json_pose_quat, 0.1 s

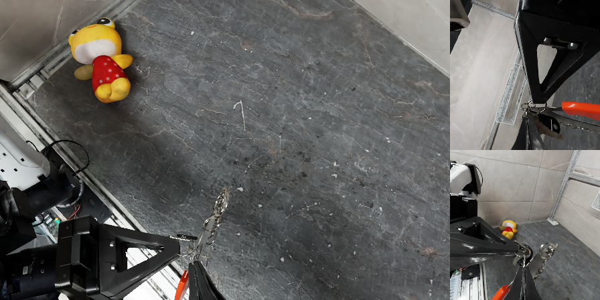R 107 -3 360, 43 89 -17, 90 -40 15, 1. L 100 40 362, 83 -55 2, -16 -28 -95, 2. Camera 145 -2 750, 19 18 -97, 70 -71 0
{"right": {"position": [0.107, -0.003, 0.360], "rotation": [0.300, -0.614, -0.456, -0.571], "gripper": 0.001}, "left": {"position": [0.100, 0.040, 0.362], "rotation": [0.231, -0.428, 0.552, -0.677], "gripper": 0.002}}

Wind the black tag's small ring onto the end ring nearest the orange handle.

{"right": {"position": [0.105, -0.002, 0.354], "rotation": [0.316, -0.639, -0.430, -0.554], "gripper": 0.000}, "left": {"position": [0.096, 0.041, 0.362], "rotation": [0.230, -0.429, 0.550, -0.678], "gripper": 0.000}}
